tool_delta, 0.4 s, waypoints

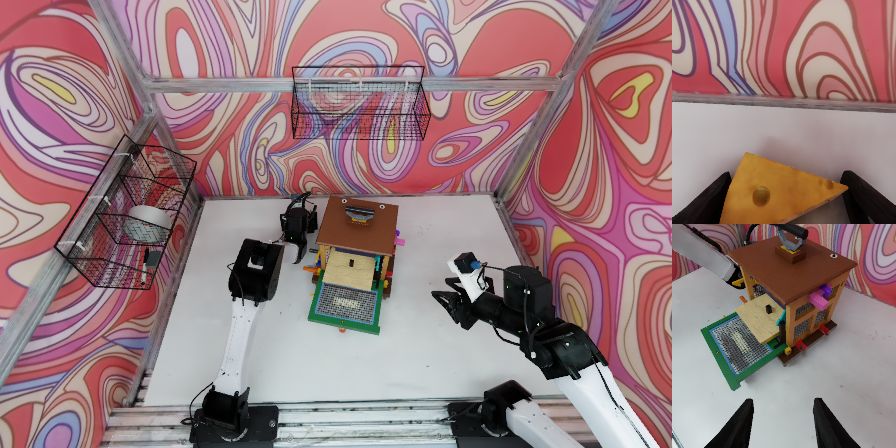R 234 646 340, -56 51 65, 77 2 64, 43. L -137 885 769, -8 36 93, 100 -2 9, 77. Camera 905, 0 77 63, 100 1 0

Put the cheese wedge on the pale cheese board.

R500500500501499500499 L500500500500500500484
